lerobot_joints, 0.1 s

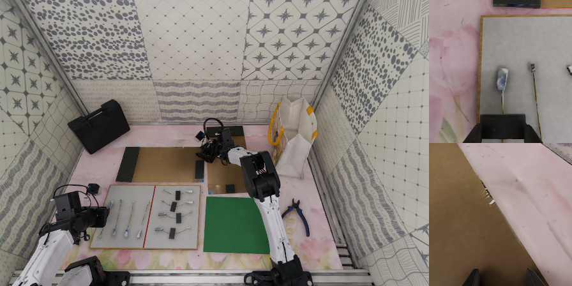R joints 20 145 103 2 -35 -28, 553 -12 15, 40 74 -54, 88 -47 2, 41. L joints 18 52 21 -25 10 17, 225 347 63, 57 0 -82, -2 -100 -1, 37. Camera -116 -79 896, 63 0 -77, 0 -100 0
{"right_j1.pos": 19.6, "right_j2.pos": 145.0, "right_j3.pos": 102.7, "right_j4.pos": 1.7, "right_j5.pos": -34.6, "right_j6.pos": -28.3, "right_grip.pos": 44, "left_j1.pos": 18.4, "left_j2.pos": 51.6, "left_j3.pos": 20.8, "left_j4.pos": -25.2, "left_j5.pos": 9.6, "left_j6.pos": 16.5, "left_grip.pos": 39}

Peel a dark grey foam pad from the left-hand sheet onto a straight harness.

{"right_j1.pos": 19.7, "right_j2.pos": 145.6, "right_j3.pos": 102.5, "right_j4.pos": 0.0, "right_j5.pos": -33.6, "right_j6.pos": -28.5, "right_grip.pos": 44, "left_j1.pos": 20.0, "left_j2.pos": 52.9, "left_j3.pos": 18.2, "left_j4.pos": -20.9, "left_j5.pos": 11.7, "left_j6.pos": 18.9, "left_grip.pos": 34}
